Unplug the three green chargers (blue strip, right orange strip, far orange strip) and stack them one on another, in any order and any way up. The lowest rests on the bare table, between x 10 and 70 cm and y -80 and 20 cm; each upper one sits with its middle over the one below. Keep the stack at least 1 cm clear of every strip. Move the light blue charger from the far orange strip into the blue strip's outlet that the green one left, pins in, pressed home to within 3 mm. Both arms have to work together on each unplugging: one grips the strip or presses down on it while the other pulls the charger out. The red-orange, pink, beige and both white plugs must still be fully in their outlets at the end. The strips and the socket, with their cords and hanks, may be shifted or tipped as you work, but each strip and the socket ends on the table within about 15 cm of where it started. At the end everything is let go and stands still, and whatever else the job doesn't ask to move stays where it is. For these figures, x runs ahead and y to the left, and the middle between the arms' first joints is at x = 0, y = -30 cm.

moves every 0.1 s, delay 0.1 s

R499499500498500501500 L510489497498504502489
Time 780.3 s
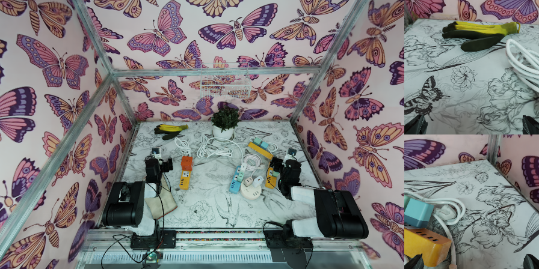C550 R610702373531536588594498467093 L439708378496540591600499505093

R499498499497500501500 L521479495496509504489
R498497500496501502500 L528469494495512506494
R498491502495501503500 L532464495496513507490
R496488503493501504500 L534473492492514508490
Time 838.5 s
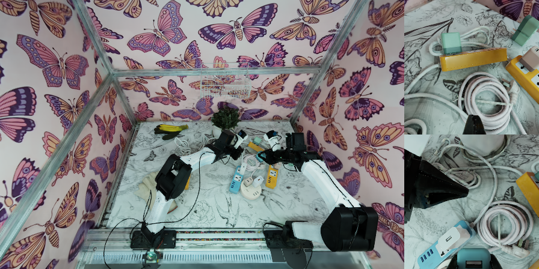C550 R570682364454571554588527539027 L554697380578553533548483414000

R486505489498522497490 L488514477507513493500
R488506492500526496490 L489513480510512491500
R488507494500530495490 L490511482514512490500
R482513490501532494490 L486513479516513489500
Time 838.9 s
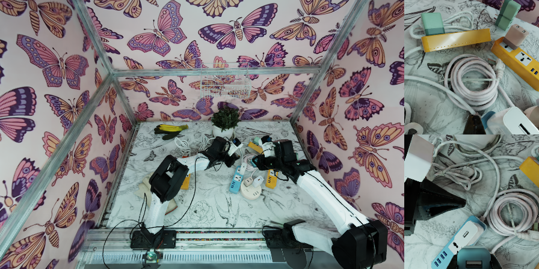C550 R561684356468574559595523523027 L548704371584549524537482409000

R482513490502534493490 L485512482517512489500
R490516496503537492490 L485508485517510489500
R494520499503539490490 L485504486517509489500
R499521502504537489490 L486502487516508490500
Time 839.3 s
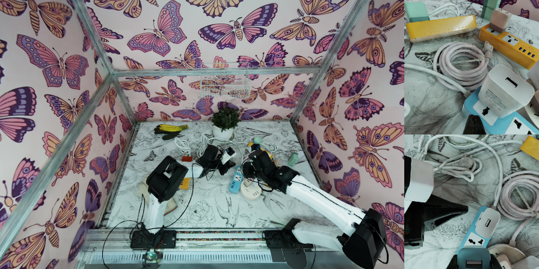C550 R550690350488577563599516500027 L542710365589541520528487405000

R501515504506533490490 L486500488515507491500
R507504507508526493490 L491498493513506493500
R509504507508522493490 L491499493511505495500
R509505506507518492490 L491501493510504495500
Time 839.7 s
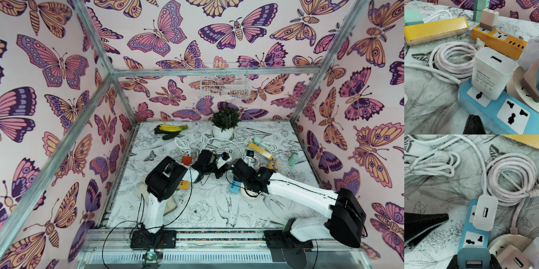C550 R549696349509575565597509476027 L539710363592533519522493403000

R506506505505514491490 L490505492508503497500
R507506504504511491490 L491506493507503497500
R509504504505510492490 L492504494507502498500
R509504504505509491490 L492505494506502498500
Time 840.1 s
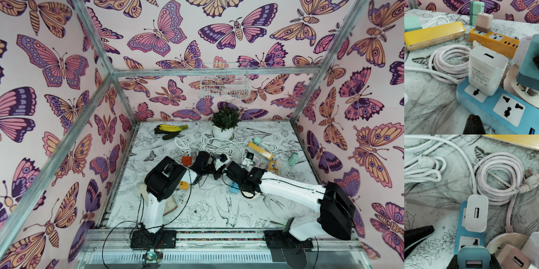C550 R550699349519573565594506466027 L537710361594530518520496402000

R508503504504507492490 L492507494505502499500
R508504504503506491490 L493505495504502499500
R509503504503505491490 L492505495504501499500
R508502504503504491490 L493506494504501499500
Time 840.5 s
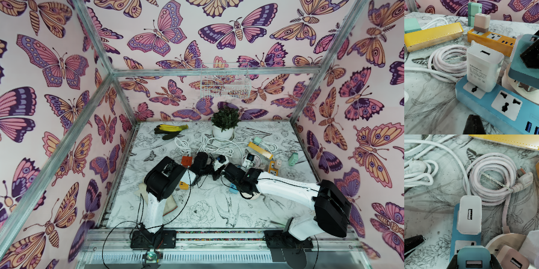C550 R551700350524572565592505461027 L535711360594529518519497402000

R507501504503503492490 L494505495504501500500
R505499504503502493490 L496504497504501500500
R505499503502501493490 L496503498503501500500
R505500503502501493490 L496504497
